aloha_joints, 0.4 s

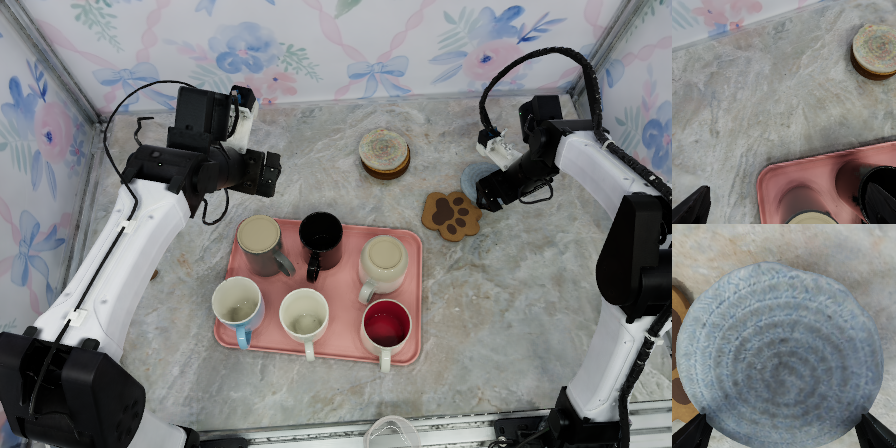R joints -1 121 93 -51 -6 -27, 447 -302 54, 19 9 -98, 42 -91 0, 90. L joints -16 97 89 -43 3 4, 437 177 222, 59 -21 -78, -34 -94 0, 93. Camera -1 58 834, 46 -3 -89, -7 -100 0
[-0.274, 1.688, 1.552, -0.754, 0.047, 0.064, 1.00, -0.024, 2.105, 1.628, -0.896, -0.098, -0.465, 0.97]

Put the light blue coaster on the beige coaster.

[-0.274, 1.688, 1.552, -0.754, 0.047, 0.064, 1.00, 0.165, 2.110, 1.817, -0.915, -0.075, -0.219, 0.85]
